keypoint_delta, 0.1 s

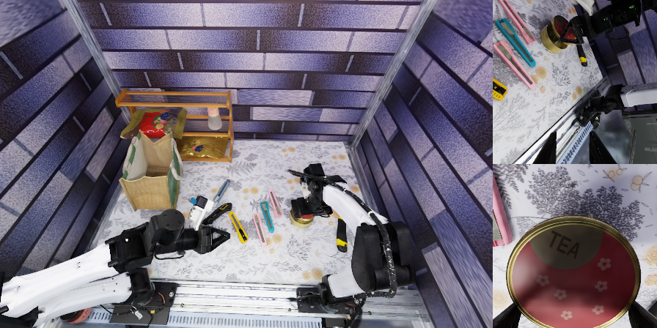R 230 767 383, -1 99 13, 99 0 13, 90. L -69 627 241, 85 46 27, 53 -73 -42, 28. Camera 849, 0 77 63, 100 0 0

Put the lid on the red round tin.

R500504500540501506460501496 L500500500502496498497503502
